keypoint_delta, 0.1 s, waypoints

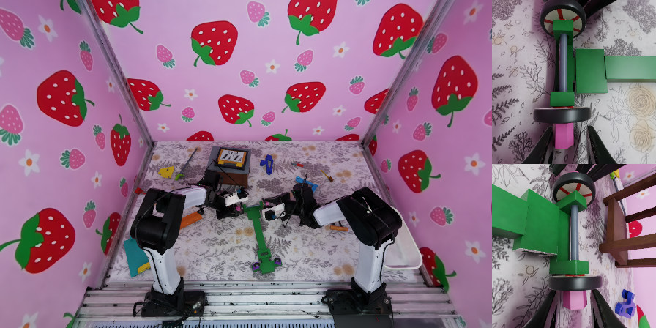R 91 856 486, -75 50 44, -13 -76 64, 34. L -49 861 455, 62 78 8, 18 -4 -98, 31. Camera 885, -1 77 64, 100 1 0

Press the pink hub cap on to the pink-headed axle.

R501501499501504497500498503 L500495503505498504503494513
